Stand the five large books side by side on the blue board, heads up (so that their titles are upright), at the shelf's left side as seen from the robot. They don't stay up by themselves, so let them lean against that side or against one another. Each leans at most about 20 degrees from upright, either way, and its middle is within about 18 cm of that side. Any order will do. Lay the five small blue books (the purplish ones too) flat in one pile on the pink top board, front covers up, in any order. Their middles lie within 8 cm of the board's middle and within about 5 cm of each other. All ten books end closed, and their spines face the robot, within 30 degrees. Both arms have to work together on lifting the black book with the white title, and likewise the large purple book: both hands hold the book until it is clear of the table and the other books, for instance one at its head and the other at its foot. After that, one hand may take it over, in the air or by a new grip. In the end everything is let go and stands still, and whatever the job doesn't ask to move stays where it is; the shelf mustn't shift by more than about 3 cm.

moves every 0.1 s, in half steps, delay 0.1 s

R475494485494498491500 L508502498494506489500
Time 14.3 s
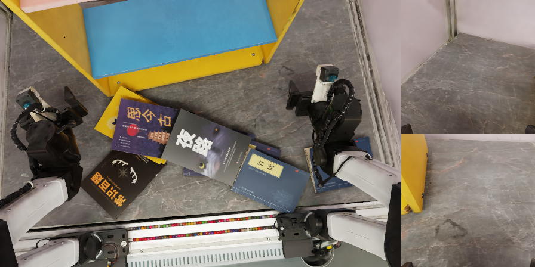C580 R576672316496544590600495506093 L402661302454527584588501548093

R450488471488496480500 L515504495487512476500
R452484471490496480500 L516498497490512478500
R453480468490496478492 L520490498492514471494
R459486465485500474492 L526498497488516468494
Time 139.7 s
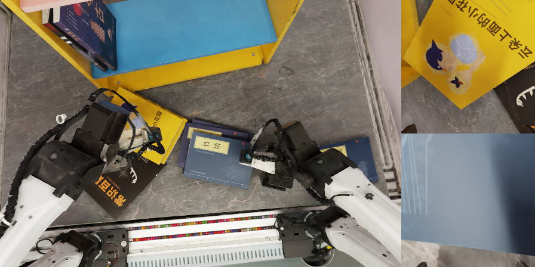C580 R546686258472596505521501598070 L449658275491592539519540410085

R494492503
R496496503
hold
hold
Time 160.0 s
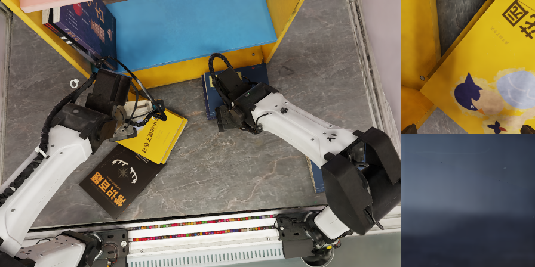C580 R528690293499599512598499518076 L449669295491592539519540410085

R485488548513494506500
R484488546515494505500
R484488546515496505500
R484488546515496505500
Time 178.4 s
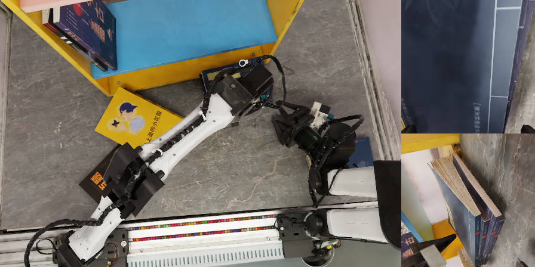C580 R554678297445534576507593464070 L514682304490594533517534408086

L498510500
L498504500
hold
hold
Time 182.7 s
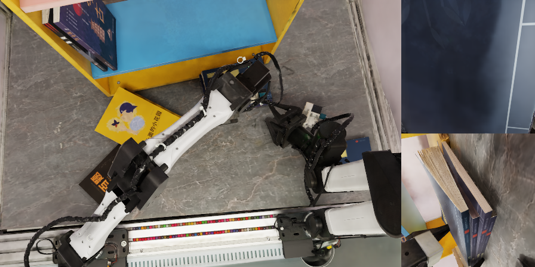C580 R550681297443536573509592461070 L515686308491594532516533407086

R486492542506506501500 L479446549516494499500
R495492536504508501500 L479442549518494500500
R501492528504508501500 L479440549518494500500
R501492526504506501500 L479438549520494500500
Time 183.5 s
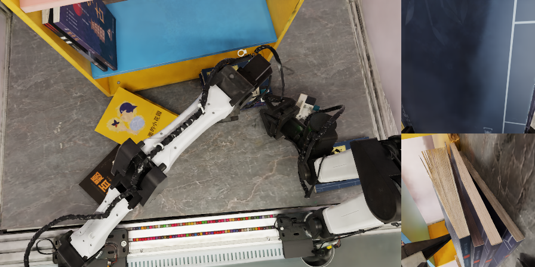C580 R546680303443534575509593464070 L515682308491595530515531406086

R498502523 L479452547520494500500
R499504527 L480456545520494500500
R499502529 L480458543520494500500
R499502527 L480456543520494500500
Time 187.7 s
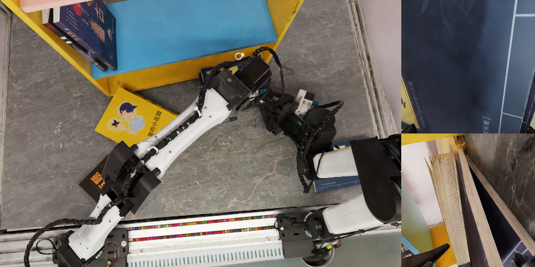C580 R545679308444533576508593465062 L513679308491593535516536408086

R500498512 L503516485506498501500
R500506502494502499500 L504512479
R502506500 L507504474
L511494471
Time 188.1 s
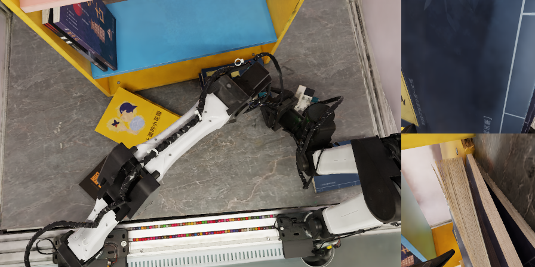C580 R545679309443534575508593464062 L513680307490591540517541411086

R503498504 L512486467493500497500
R503496506 L511476463489500498500
R501494506 L508470458487502498500
R497496525 L490458447485502499500
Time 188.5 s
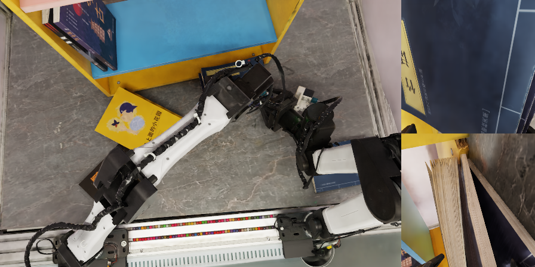C580 R545680309444535575508593463062 L512676308489589543518545412086

R490498545 L471450434485504497500
R490500541 L473468432481506498500
R493518518498502500481 L465486427477508496500
R496518501498500500481 L472514428471510497500
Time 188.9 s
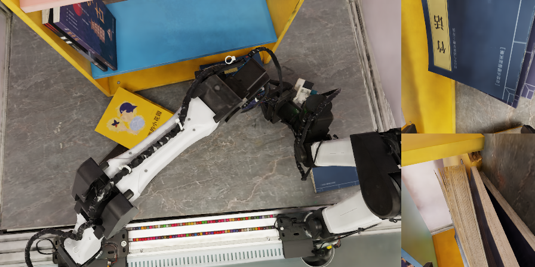C580 R544679314445535576508593464057 L506662307488586550521551417086

R495512497502500502490 L470536420465512501500
R498504498 L482534426467512498500
R498498500507498503500 L502534435471514496500
R498500498507498503485 L517538440470514494500
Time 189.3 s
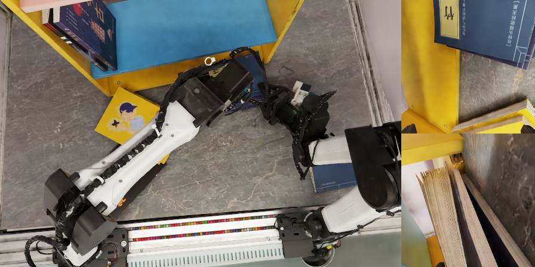C580 R544683314446537575508592461043 L496659303485586549522551417086

R499506494507498503485 L528544444470514494500
R499504494507498503489 L530550445469514496500
R499508494505500503494 L528552444469514496500
R500506492500500502493 L528552444469514496500
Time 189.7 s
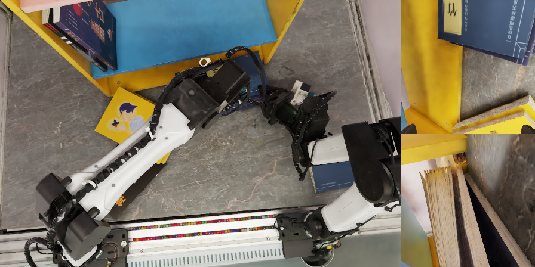C580 R544682315445533576508593465028 L496658303486586550522552417086

R500508490498500500495 L526550446469514496500
R502506487494500501492 L527542452470512494500
R501504485492500502493 L529536460476510492500
R503502483492500500477 L525530471480508494500
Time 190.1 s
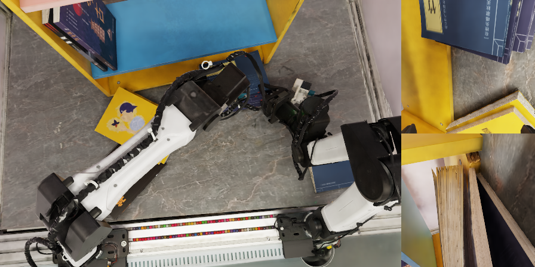C580 R544680315445531577508594468024 L496660300487588545519547414086

R502504481490500500478 L519526482485504495500
R502504481490500500479 L512522489489502496500
R502506481492500502480 L507510497493500495500
R502506481494500501480 L506498501
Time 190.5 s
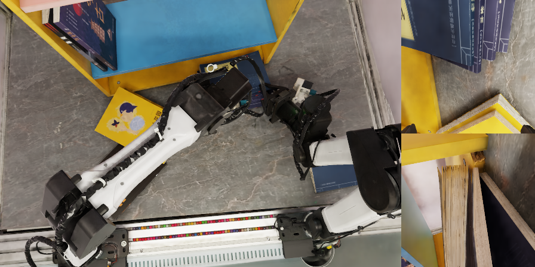C580 R544678315445532577508594466022 L498665296489592538517539410086

R503506483 L503492506
R501506484 L501492506
R501506484 L499492506
R501506485 L499494504
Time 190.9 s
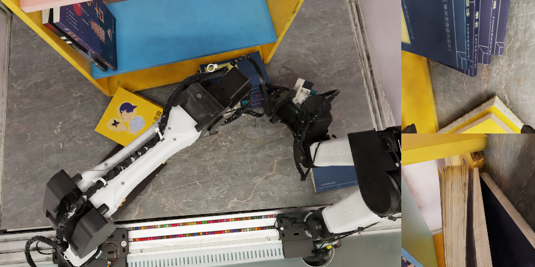C580 R544678315445533577508594466022 L499665296490592537518538409086

R501506485 L499494504
R500506488 L501494504
R500508490 L500496502
R498506492
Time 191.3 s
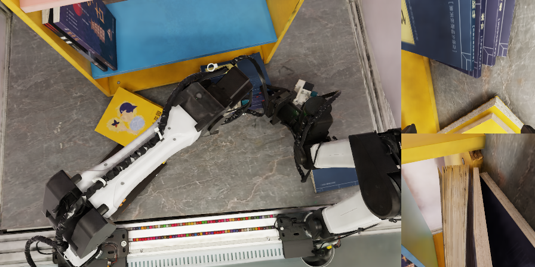C580 R544678314446533577508594466022 L500664296491592537518538409086

R499506494
R499506494
R499506496
R499506496
R499506496
R499506496
R499506496
R499506496
R499506496
R497506496
R498496492 L472488491
R500486488502498502490 L446478482
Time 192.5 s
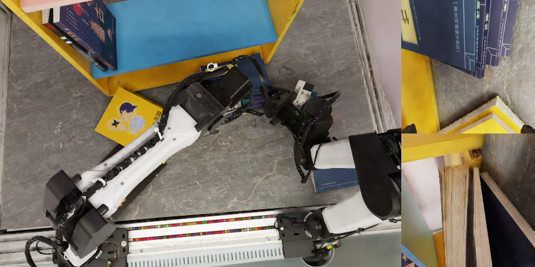C580 R544678313445533577508594466022 L499664296490592537518539410086

R500484488 L443474480
R501474485509498502490 L438452486506502497500
R503460485515500503490 L438446488507504495500
R504450481519500502490 L431452479506504497500
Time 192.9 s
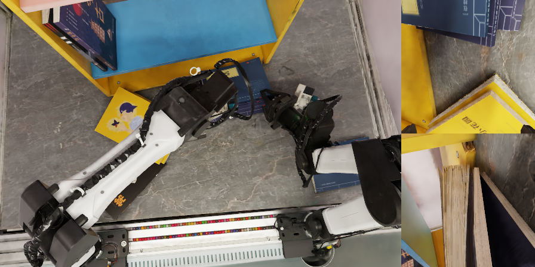C580 R545678309445534576508593464022 L490662293488592536519538409086

R505440475521500504490 L424454478504504497500
R509430472525500505490 L426454478503504495500
R510424469529500504490 L428458477501506496500
R514412467533502504490 L432460475501506496500
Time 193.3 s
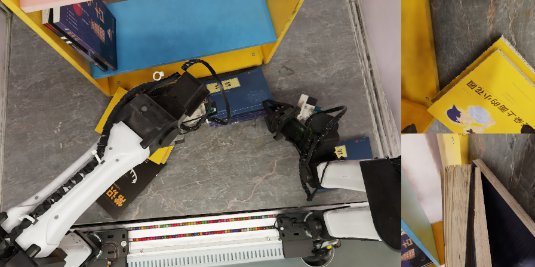C580 R546677300444535575507592463022 L477656289488592538520539410086

R515398464538502505490 L433464472499506496500
R512394477542502504490 L446474472497508496500
R504376501550500507490 L470484479495508497500
R496368519554498506490 L491494485495508497500
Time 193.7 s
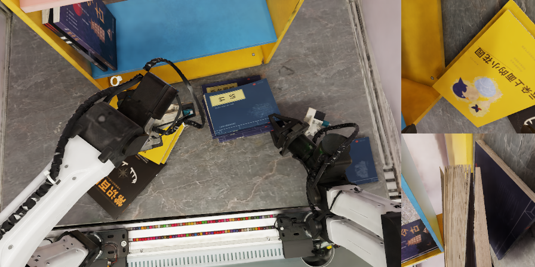C580 R548671290443530576506594467022 L466650286488591540520541411086

R495366525556498505490 L502502489495508497500
R492352524562496506490 L502502491495506497500
R490340522567496507490 L502502491495506497500
R490334522569496507490 L502502491495504497500
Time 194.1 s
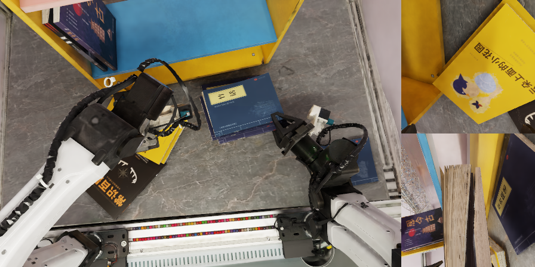C580 R547662290440520577504597478021 L466649286489591539519541411086

R494352524562498506490 L503500493
R494340522565498508490 L501500494
R497352525560500507490
R499356527558502507490
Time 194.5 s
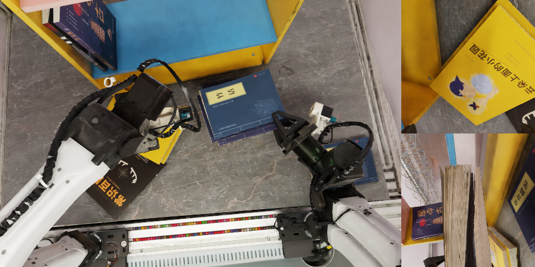C580 R545656289437513577503599486021 L466650285490592538518539410086

R496338523563502508490
R498348521560504507490
R500354520558504507490
R497342515560502507490
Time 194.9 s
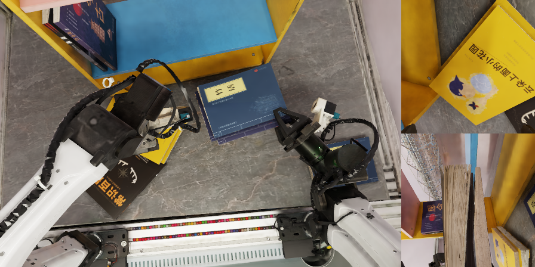C580 R544650289436506577502600494021 L466650285491592538518539410086

R499356515556504507490
R499356515556504507490
R496342513559502509490
R498350513554504508490
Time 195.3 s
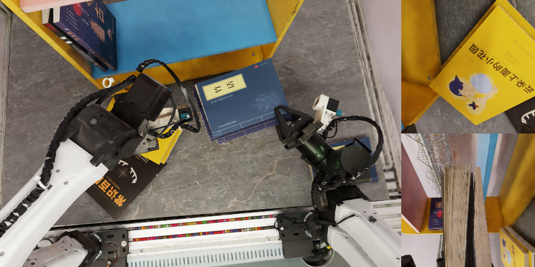C580 R544645289435502576501600499021 L466650285491592538518539410086

R500354512554504508490
R498342509557504509490
R495330505559502509490
R495334507557504509490
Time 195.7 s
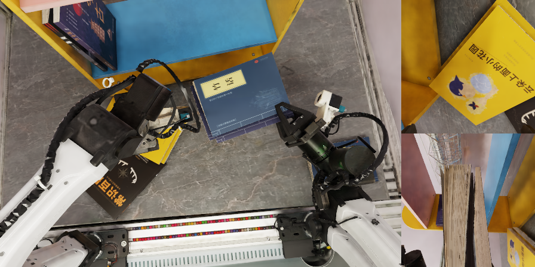C580 R542638290433496574500600506021 L466650285491592538518539410086

R501348506555506510490
R507372505547508509490
R501360504547506509490
R495330505551506512490
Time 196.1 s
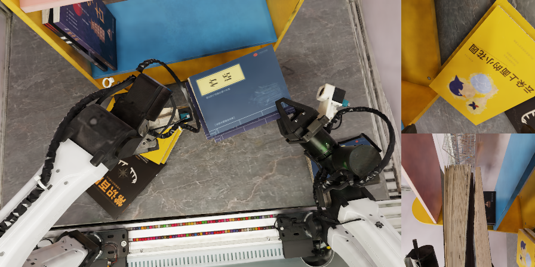C580 R541633290432491572499599511021 L466650285491592538518539410086

R497332505551506512490
R507348503549510513490
R507346503547510513490
R507356503543510512490
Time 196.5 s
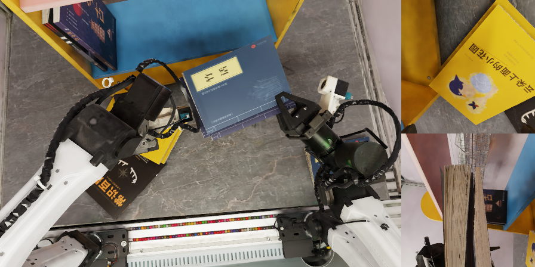C580 R538625291430487570497599516021 L466650284490592538518539410086

R500330508543510514490
R505342507543512514490
R500332510540512515490
R508354509538514515490
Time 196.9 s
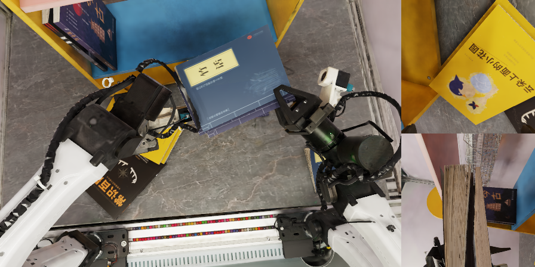C580 R535617292428485568496598518021 L466650284490592538518539410086

R504340511536514515490
R510356508538514515490
R512366508536514515490
R505358517531516514490
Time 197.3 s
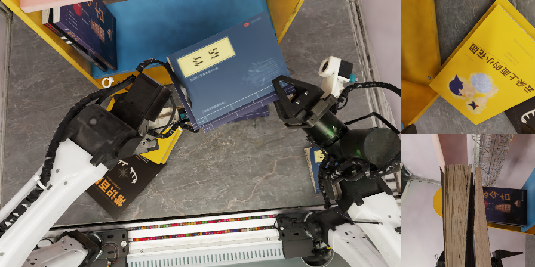C580 R533610293428483567495598519021 L466650284490592538518539410086

R493342528525516515490
R498344523529516515490
R499334525530516517490
R507360517527516515490
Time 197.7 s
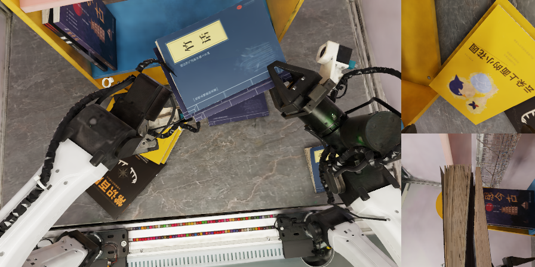C580 R530603297428486568495599515021 L466650284490592538518539410086

R494354530521516514490
R485348538519516513490
R491354528523514514490
R487352529521514512490
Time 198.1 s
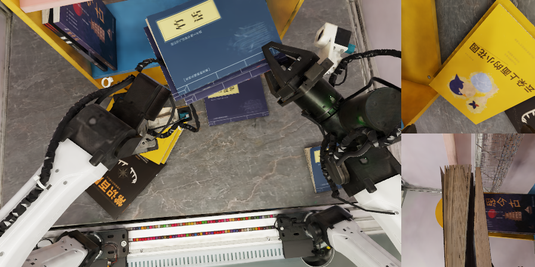C580 R525596303429492570497600508021 L466650285490592538518539410086

R501370516523514514490
R490364531519516513490
R475358548518516511490
R478364545523514512490
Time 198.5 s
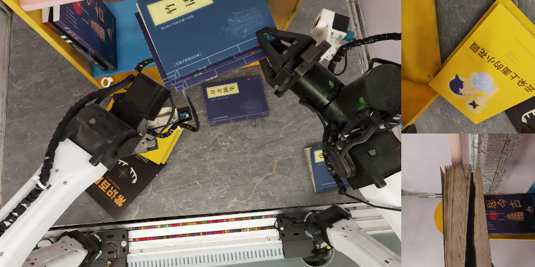C580 R522593306431501572499600498022 L466649285490592538518539410086

R476358545527514511490
R469364549526514509490
R458358559520514506490
R466370556526514509490
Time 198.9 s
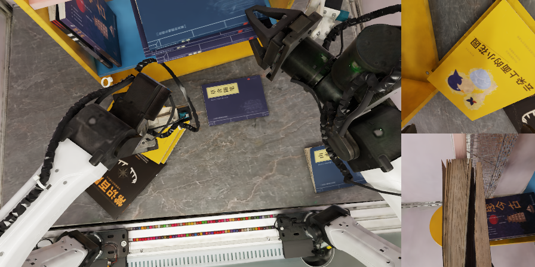C580 R518589311431509572502599490022 L466649285490592538518539410086

R473378560533516510490
R500500500500500500490
R500500500500500500490
R512522489
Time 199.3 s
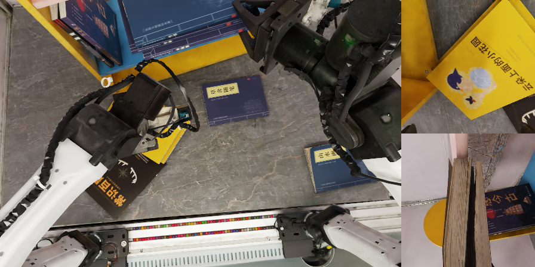C580 R514593311429521567508597479022 L466649285490592538518539410086

R509480494511502504490
R508420500529502511490
R504398501537502513490
R505394503538502515490
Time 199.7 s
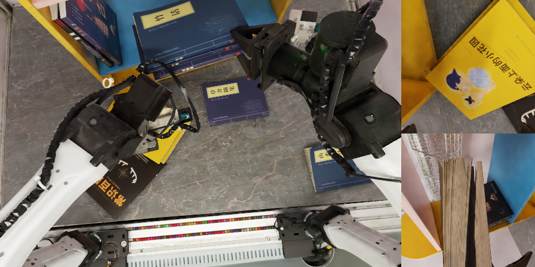C580 R515604310431532565512593467022 L466650284490592537518539410086

R505394503538502515490
R524392495542506514490 L473498489500490500500
R540392488545508514490 L445498478500480500500
R536398487545508512490 L444498476500480500500
R541402478548508515490 L429492471502476500500
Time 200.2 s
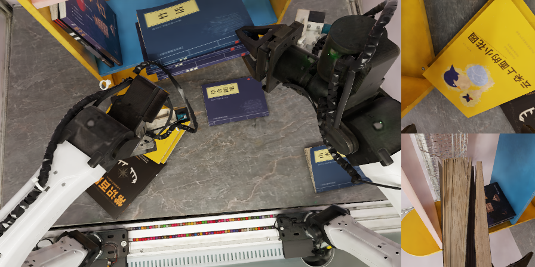C580 R519600307432528568511595472022 L461651283488592536523538411086

R544410475550510515490 L424490466502474500500
R544422477548510515490 L424494464500474502500
R546398473552512518490 L422494464500474502500
R543370471561512523490 L426496464498476502500
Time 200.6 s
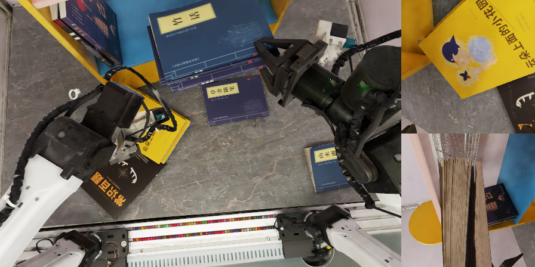C580 R525598301433520571509598480022 L452649279485592537534540415086

R540364474561512523490 L432498462496478503500
R535352479558510523490 L441496467496480503500
R528344486553510522490 L449498469496482503500
R522348490547508519490 L453502470496484503500
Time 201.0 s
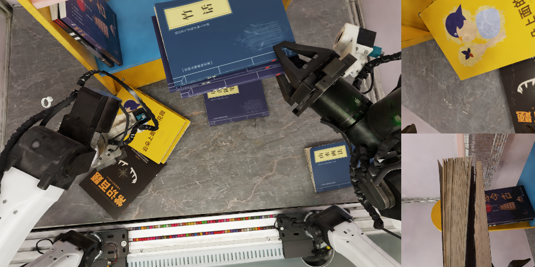C580 R529588296433506574502600495022 L443649276482592535543540419086

R518340490544508518490 L462502473496488503500
R517354493540508517490 L473500477496492503500
R515364495536508515490 L480500481496494503500
R510386500529508513490 L480500481496496503500
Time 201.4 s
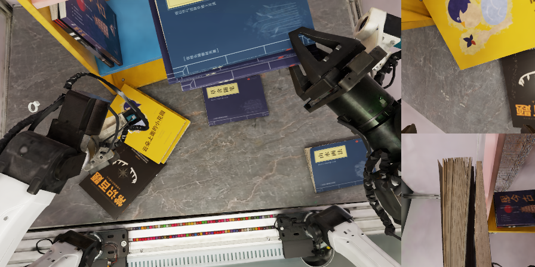C580 R530576294433496574498600504022 L440649275480592534547540421086

R511392502527508511490 L480500481496496503500
R511406504525508512490 L482500483496496503500
R509410502525508512490 L485500485
R507414505522508510490 L487502484
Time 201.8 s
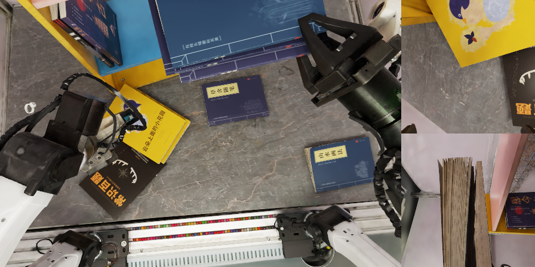C580 R530570294433494574497600506022 L439649274480592534548540422086

R507412505522508510490 L487502484
R507410503522508510490 L489502484
R506412501524508510490 L489500488
R507414503524508510490 L492500491
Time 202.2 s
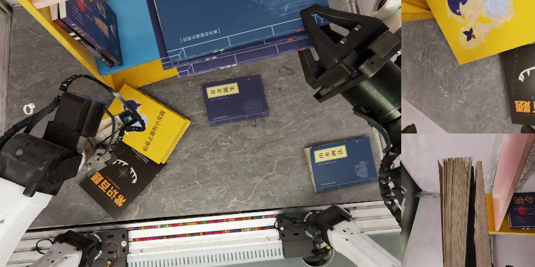C580 R529567294433494574497600506022 L438649273479592533548539421086

R507414505522510510490 L495500495
R509420504522510510490
R511426504522510510490
R513430502522510510490
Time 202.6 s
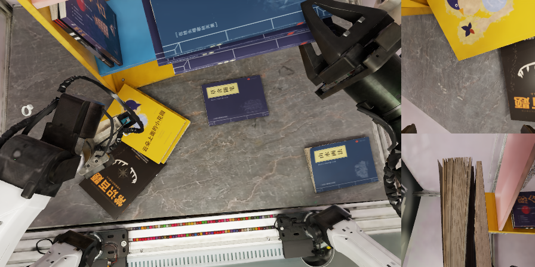C580 R528565294432494573498600506022 L437649272478592532548539421086

R513432504522510510490
R513430504525510512490
R513428504525510512490
R513432502525508512490
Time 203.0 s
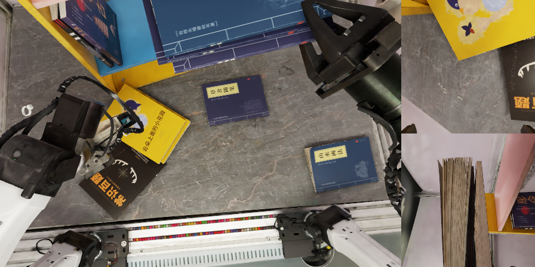C580 R529564295433494574498600506022 L437649272478592532548539421086

R510438498522506510490
R506450497520504508490
R504464497514502508490
R502478498509500506490
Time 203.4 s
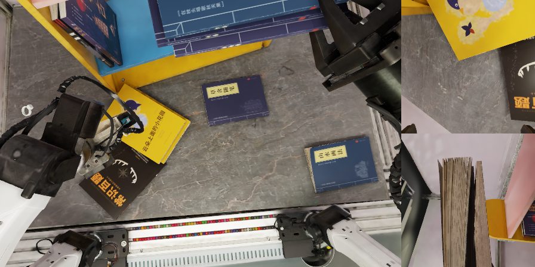C580 R530558295436487576495599513022 L437649272478592532548539421086

R500490500505500503490
hold
R498504502
R498508502
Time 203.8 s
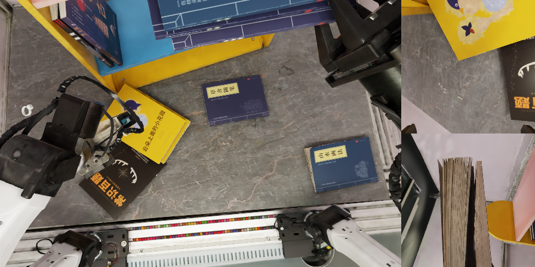C580 R530555295436483575493598517022 L437649272478592532548539421086

R498508502
R498508500
R498508500
R498508500
R500508502
R500508502
R500506502
R487510529
R477512558495500497490
R475510560
R474502566498500498490
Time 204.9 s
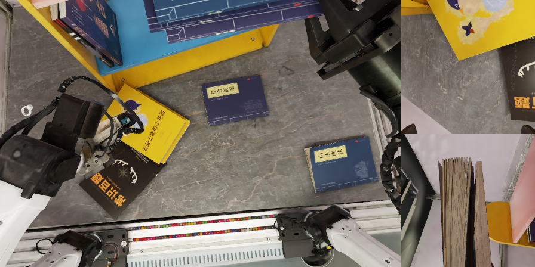C580 R526560302436488576496599512021 L437649272478592532548539421086

R479486559502498502490
R477468561505498503490
R488464543507498505490
R484472546505498503490
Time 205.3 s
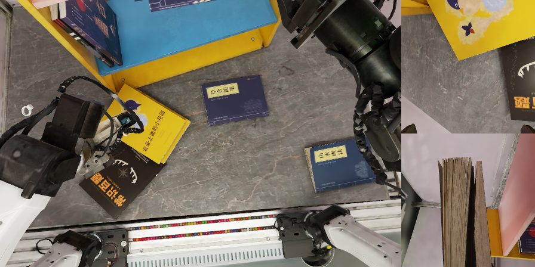C580 R521563314436493577498600507021 L437649272478592532548539421086

R481478550502498502490
R476480564500496500490
R482488552
R482500554493496497490
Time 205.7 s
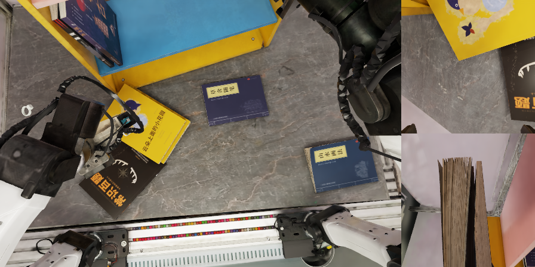C580 R517562324436493577498600507021 L437649272478592532548539421086

R479504557491496498490
R474500566491496496490
R483504548491498498490
R483514548489498496490
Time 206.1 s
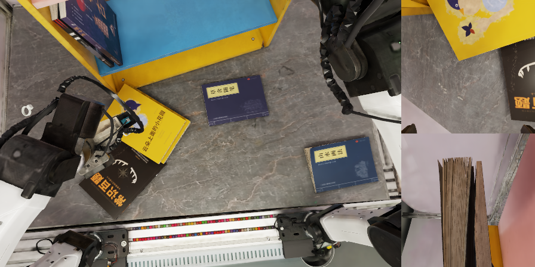C580 R512564335436497577500600503021 L437649272478592532548539421086

R486516545487498494490
R485506548489496496490
R490508541489496496490
R494512530489496496490
